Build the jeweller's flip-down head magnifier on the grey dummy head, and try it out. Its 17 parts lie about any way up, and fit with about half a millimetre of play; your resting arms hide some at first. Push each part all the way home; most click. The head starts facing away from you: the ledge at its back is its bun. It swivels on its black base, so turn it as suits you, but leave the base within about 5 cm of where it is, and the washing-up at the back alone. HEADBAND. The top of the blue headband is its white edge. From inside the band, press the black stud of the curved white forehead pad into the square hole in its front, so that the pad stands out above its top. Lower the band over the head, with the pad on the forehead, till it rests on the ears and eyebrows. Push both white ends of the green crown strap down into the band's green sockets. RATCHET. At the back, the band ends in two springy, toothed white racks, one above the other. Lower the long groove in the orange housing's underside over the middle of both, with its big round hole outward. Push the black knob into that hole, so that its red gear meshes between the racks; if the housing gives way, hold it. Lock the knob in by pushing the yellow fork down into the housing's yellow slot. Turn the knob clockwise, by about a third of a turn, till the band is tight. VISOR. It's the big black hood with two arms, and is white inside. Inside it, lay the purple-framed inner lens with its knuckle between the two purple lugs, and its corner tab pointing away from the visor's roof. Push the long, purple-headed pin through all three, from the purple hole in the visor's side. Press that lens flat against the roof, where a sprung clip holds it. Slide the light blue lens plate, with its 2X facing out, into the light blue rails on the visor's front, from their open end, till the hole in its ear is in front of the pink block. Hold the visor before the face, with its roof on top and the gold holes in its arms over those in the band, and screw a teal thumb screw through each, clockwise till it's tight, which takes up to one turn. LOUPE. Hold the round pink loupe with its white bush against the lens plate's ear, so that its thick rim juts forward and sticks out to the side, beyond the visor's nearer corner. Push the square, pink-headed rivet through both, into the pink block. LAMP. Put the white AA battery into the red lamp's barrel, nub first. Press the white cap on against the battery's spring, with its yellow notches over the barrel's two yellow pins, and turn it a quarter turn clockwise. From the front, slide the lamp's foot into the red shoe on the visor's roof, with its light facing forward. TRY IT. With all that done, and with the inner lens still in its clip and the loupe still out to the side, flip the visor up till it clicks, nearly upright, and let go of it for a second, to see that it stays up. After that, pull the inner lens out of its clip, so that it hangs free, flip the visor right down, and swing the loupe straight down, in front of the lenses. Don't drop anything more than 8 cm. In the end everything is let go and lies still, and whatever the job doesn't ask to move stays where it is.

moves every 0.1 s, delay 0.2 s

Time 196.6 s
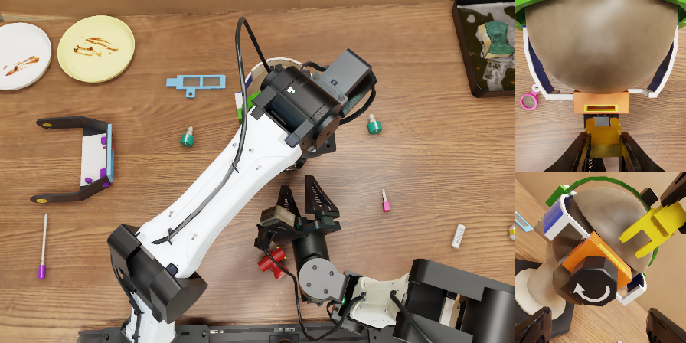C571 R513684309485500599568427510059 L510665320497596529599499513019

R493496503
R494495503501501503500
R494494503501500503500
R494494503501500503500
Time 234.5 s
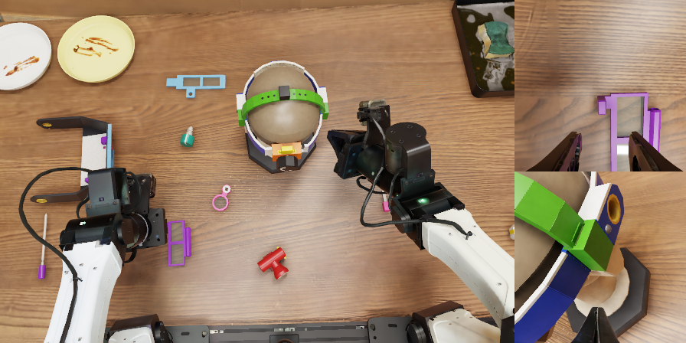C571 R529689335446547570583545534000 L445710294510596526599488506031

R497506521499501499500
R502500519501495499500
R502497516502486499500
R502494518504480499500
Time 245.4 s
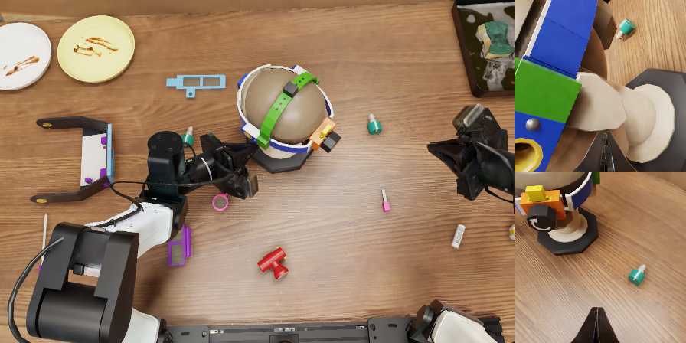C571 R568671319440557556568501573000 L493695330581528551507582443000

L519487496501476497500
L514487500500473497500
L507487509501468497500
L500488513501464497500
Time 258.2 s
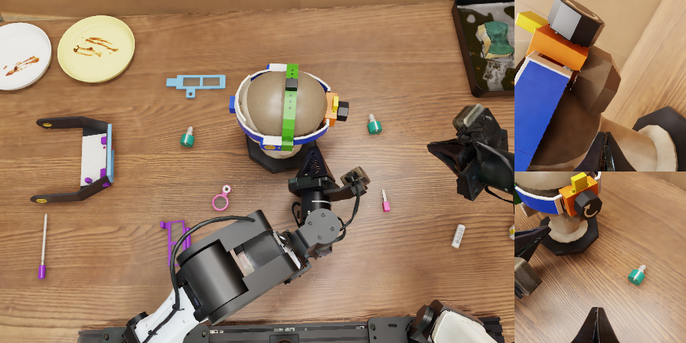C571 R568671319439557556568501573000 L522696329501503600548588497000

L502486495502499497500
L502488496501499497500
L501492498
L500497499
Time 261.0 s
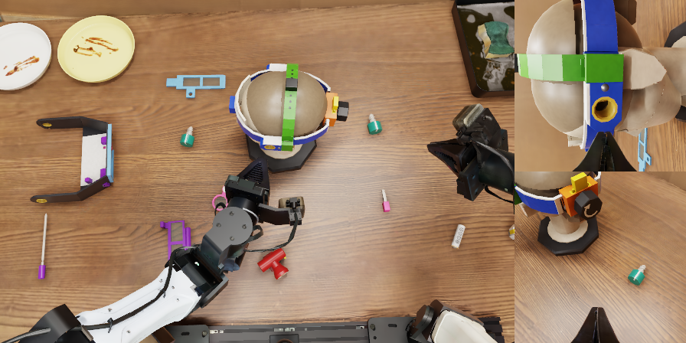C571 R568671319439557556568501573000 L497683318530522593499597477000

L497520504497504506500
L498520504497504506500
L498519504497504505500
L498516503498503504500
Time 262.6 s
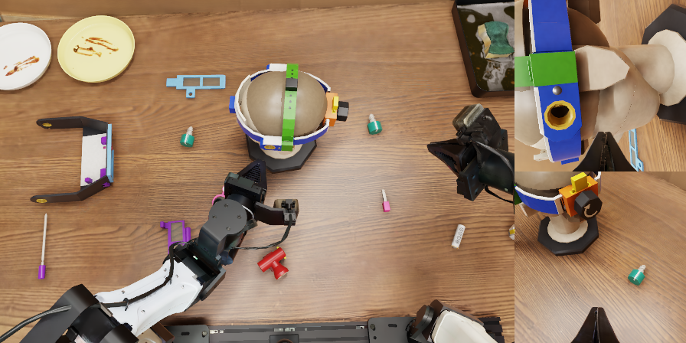C571 R568671319439557556568501573000 L496690320534527590491596474000

L505503510
L510506521
L517505524501500499500
L524494524503501497500
L528488514504508497500
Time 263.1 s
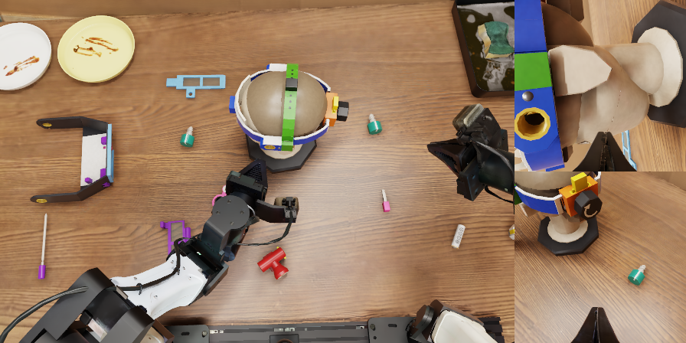C571 R568671319439557556568501573000 L497695323533530590490595472000

L530487505503515496500
L530486502503508497500
L528487503502497497500
L527486506502486497500
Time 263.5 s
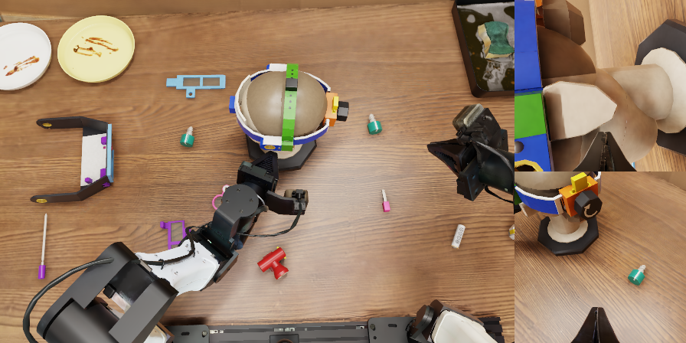C571 R568671319439557556568501573000 L502696326538529588489596473000

L529482507503480495500
L527479510504475493500
L523479511504472493500
L519479512504470492500
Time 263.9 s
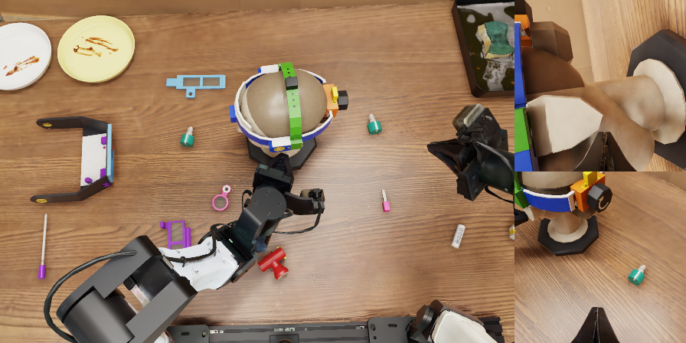C571 R568671319439557556568501573000 L507698326529532590488595470000

L515478513505469491500
L512475515507474490500
L513472516509481489500
L516470519510495489500
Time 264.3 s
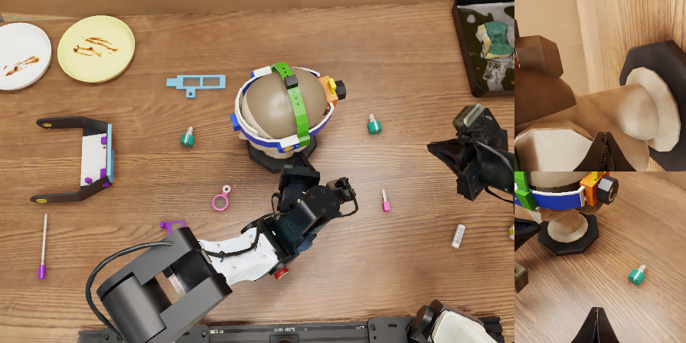C571 R568671319439557556568501573000 L515699327506536593491593465000

L519467522510507490500
L520467520517512492500
L514467520523511493500
L507469518526505497500
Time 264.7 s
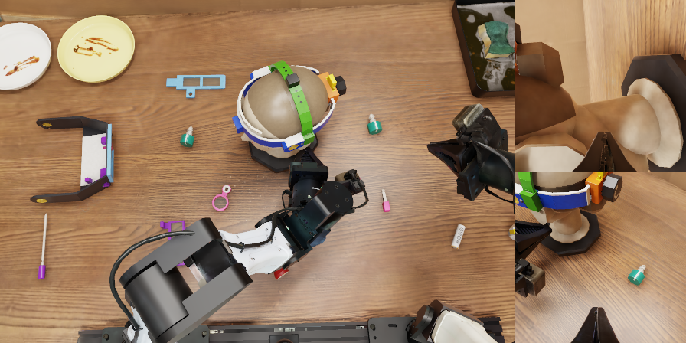C571 R568671319439557556568501573000 L519700331505531595498595469000

L503470518526502499500
L502470519519491500500
L501471520511481501500
L500470509508481498500
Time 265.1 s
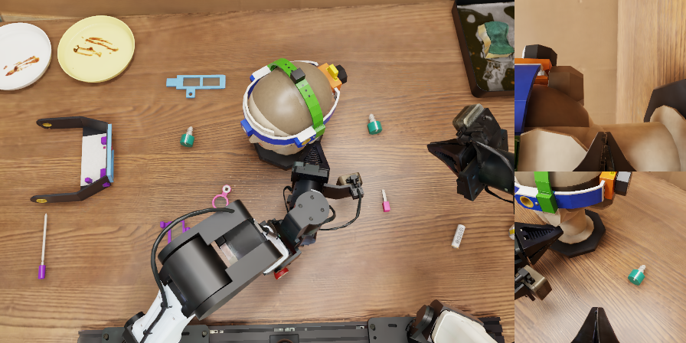C571 R568671319439557556568501573000 L523700334517510598500599490000

L499468496507486494500
L498468489507490492500
L498469487506492492500
L500471486506494492500
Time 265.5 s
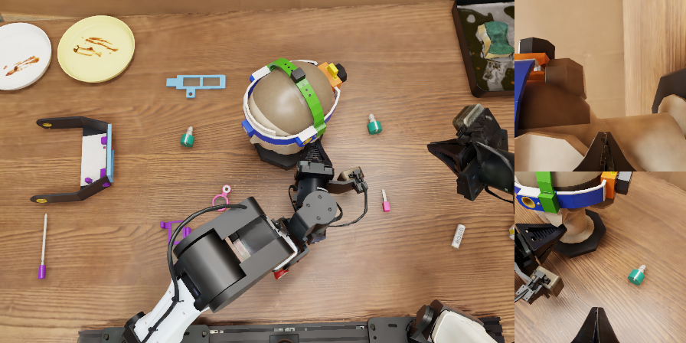C571 R568671319439557556568501573000 L522700336506507600494600493000

L501471487505496492500
L502472487505497493500
L502473487505498493500
L502474487504498493500
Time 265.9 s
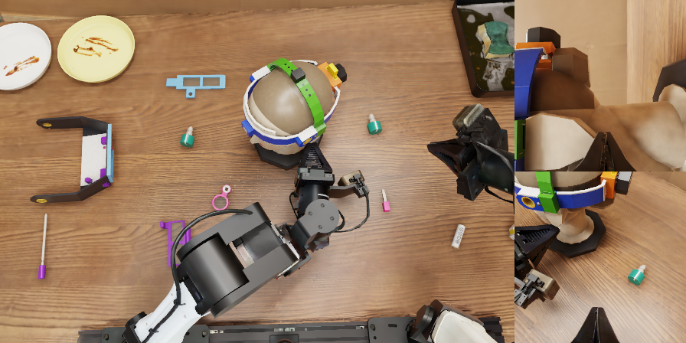C571 R568671319439557556568501573000 L521699333502505600495600495000

L502476487503498494500
L502479490503498495500
L502483492502499496500
L501486494502499496500
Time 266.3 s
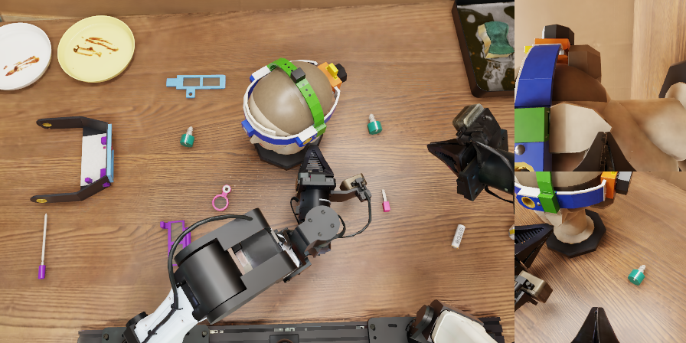C571 R568671319439557556568501573000 L522696330501503600498600497000

L501486495502499496500
L502485495502499496500
L502486495502499496500
L502487496502499497500
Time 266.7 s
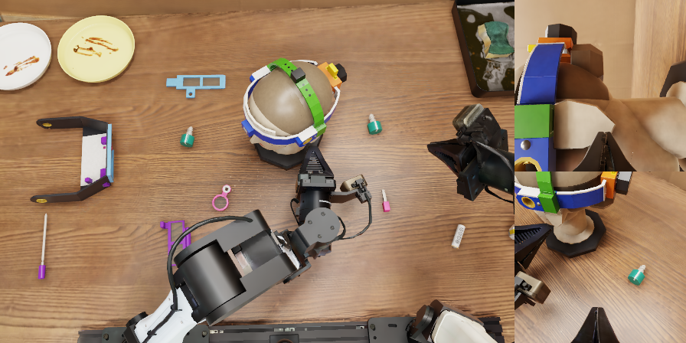C571 R568671319439557556568501573000 L521696329501503600498600497000

L501493498
L500497499
hold
hold
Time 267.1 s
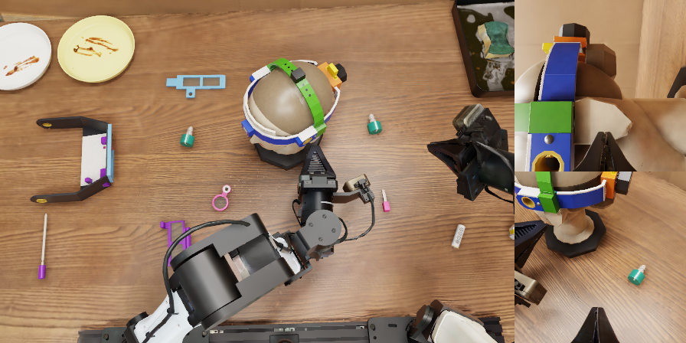C571 R568671319439557556568501573000 L522693328501501600501600499000

hold
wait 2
L487502495499497502500
L473506489498494505500
L468508486497493506500
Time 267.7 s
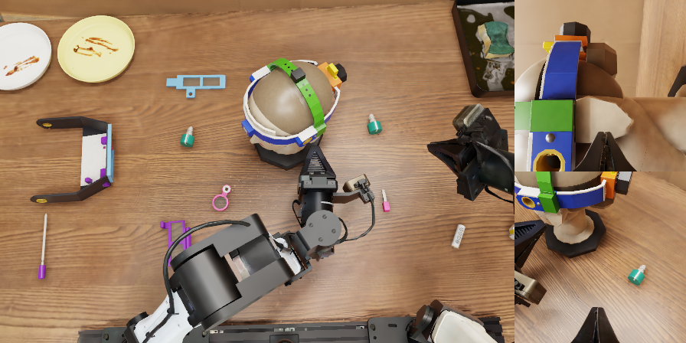C571 R568671319439557556568501573000 L521693328500501600501600499000

L464510487496492508500
L460509488496491508500
L457509489496491509500
L456508487495493509500
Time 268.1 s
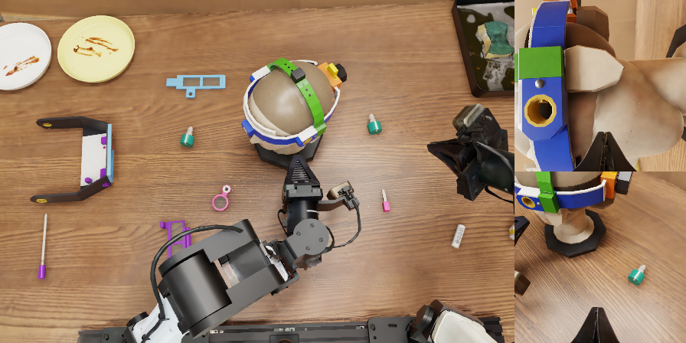C571 R568671319439557556568501573000 L512694324494504600495600496000

L456507484494495508500
L457505483494497507500
L472502481493503500500
L486502480492510496500
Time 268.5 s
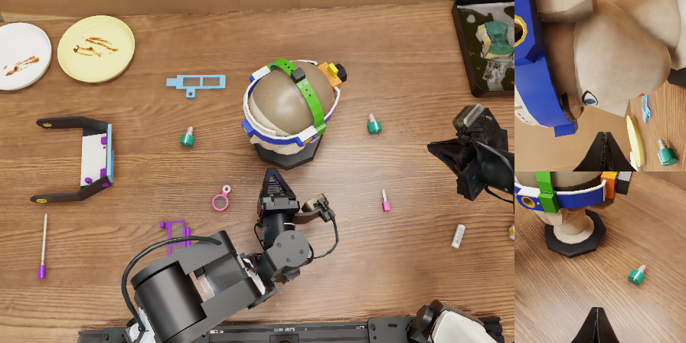C571 R568671319439557556568501573000 L500695317489508599486599490000

L509496483493515488500
L527495487493519484500
L541494493496518484500
L546492499498515485500
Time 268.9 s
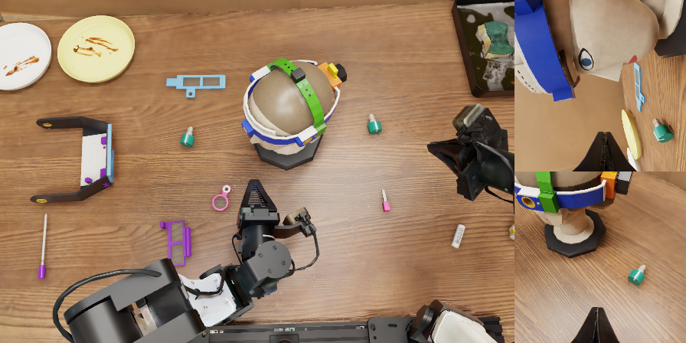C571 R568671319439557556568501573000 L494693311496515599486598485000

L547491504500512488500
L542494512503505491500
L534502516504500496500
L526507517504497500500
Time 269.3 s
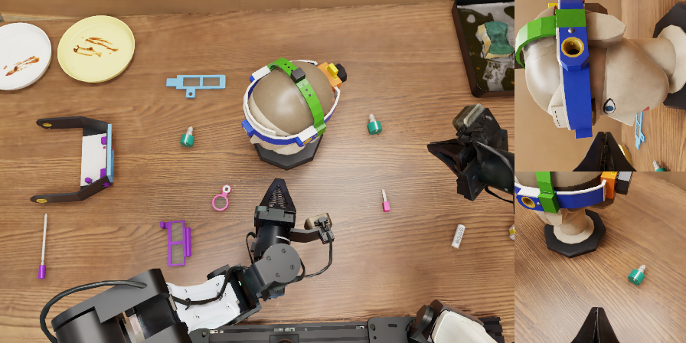C571 R568671319439557556568501573000 L506688311511513599499599487000

L520508515504496502500
L512507510502496503500
L506512510501494505500
L502514509501493504500
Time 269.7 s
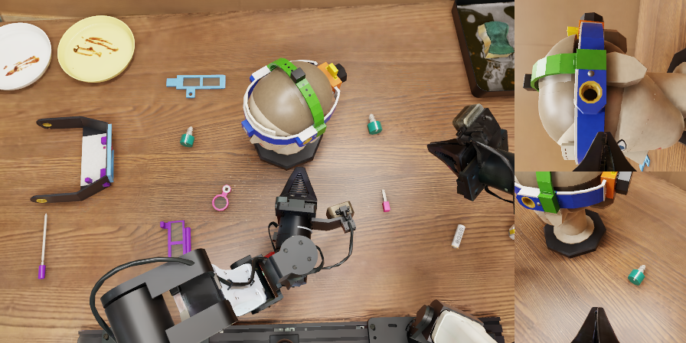C571 R568671319439557556568501573000 L514686315511506599506600493000

L502516510501493505500
L500517510501493505500
L500515510501492505500
L499516511501492505500
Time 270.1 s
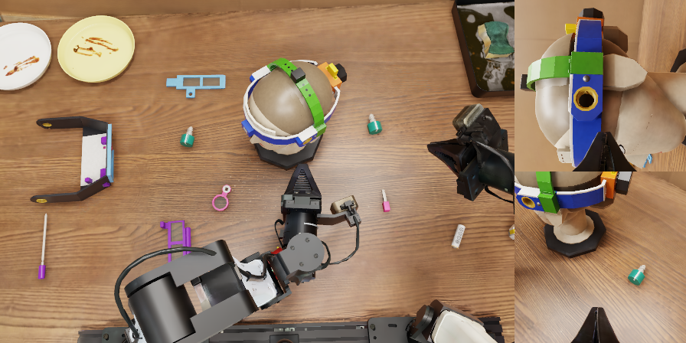C571 R568671319439557556568501573000 L515688317505503600505600496000

L498515510501493505500
L498514508500495505500
L498513506499496505500
L499511506499497503500
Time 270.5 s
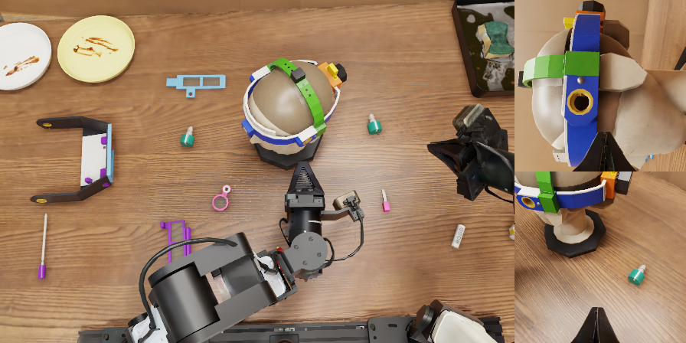C571 R568671319439557556568501573000 L516689319499500600504600500000

L500511506499498502500
L500511506499498502500
L500511505499499503500
L500508503
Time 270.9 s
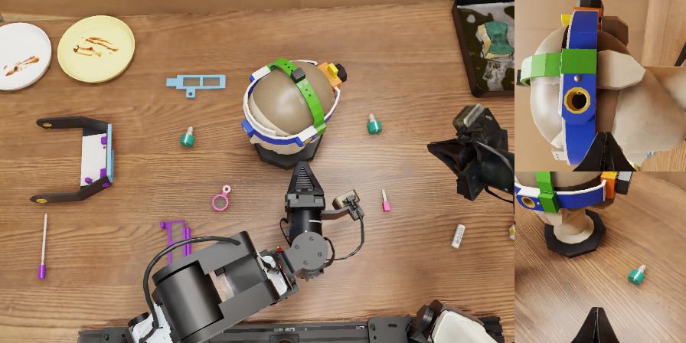C571 R568671319439557556568501573000 L515690319498500600503600500000

L499504503
L499502503
L499501502
hold
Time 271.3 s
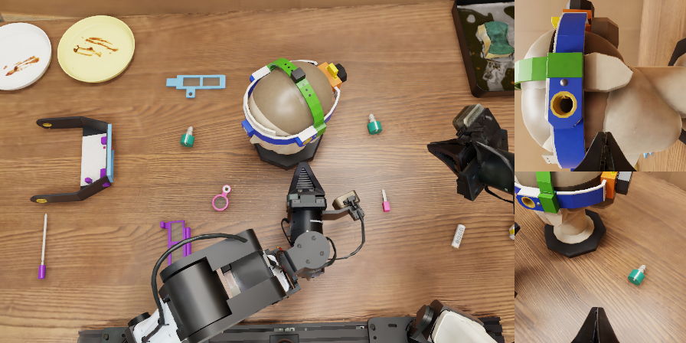C571 R568671319439557556568501573000 L516692320497501600501600499000

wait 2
L501500512500500499500
L501500523
L503501530499499499500
L508502529
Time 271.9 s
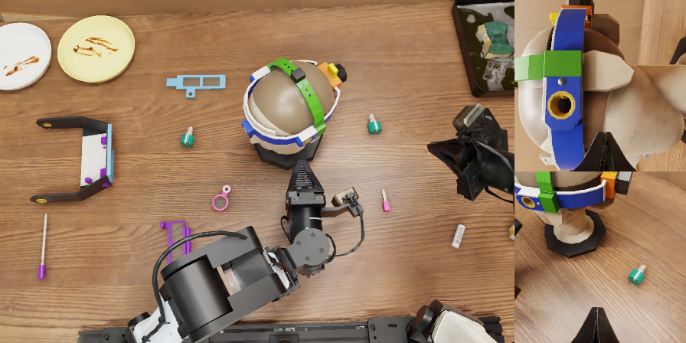C571 R568671319439557556568501573000 L515692321496501600501600499000

L517500519500502498500
L522499511500501497500
L522500508500499498500
L521499508500497498500
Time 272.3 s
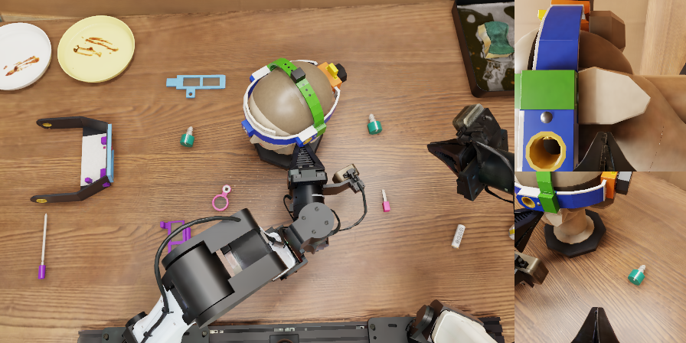C571 R568671319439557556568501573000 L516692331492501600501600499000

L522499512500507498500
L521498514501517498500
L521498518501523498500
L521498523501525498500
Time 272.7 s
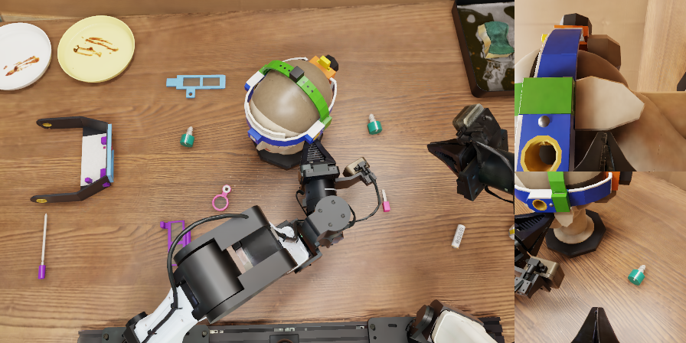C571 R568671319439557556568501573000 L520692334489501599501600499000

L515498520501512498500
L510498516500497498500
L505498502500493498500
L501498490500495498500
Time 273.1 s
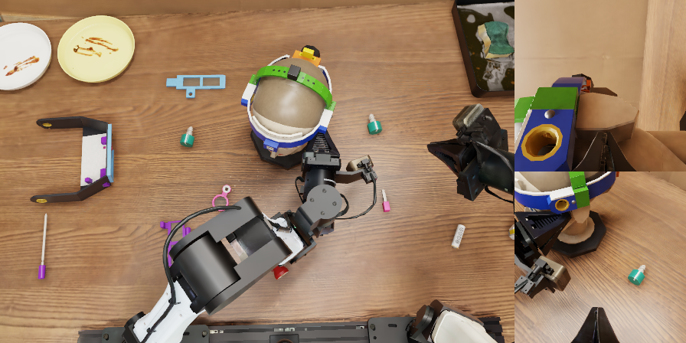C571 R568671319439557556568501573000 L525692339505501600501600499000

L498499482500497498500
L496500480499497499500
L497502479
L498499480
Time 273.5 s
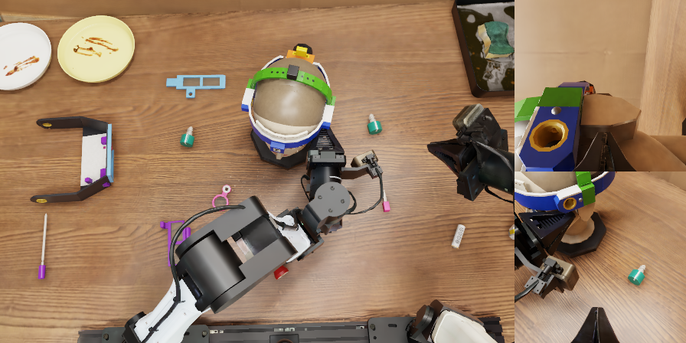C571 R568671319439557556568501573000 L526692339500501600502600499000

L498496482
L498494482
L499492483501500497500
L499490483501500497500
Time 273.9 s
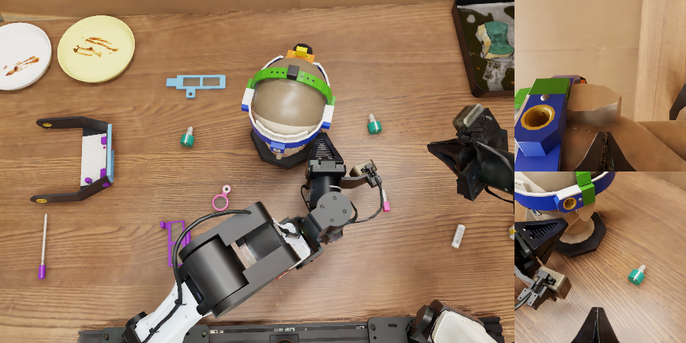C571 R568671319439557556568501573000 L526695335499502600499600498000

L499490486
L499490488
L499489490501501497500
L500488491501501497500
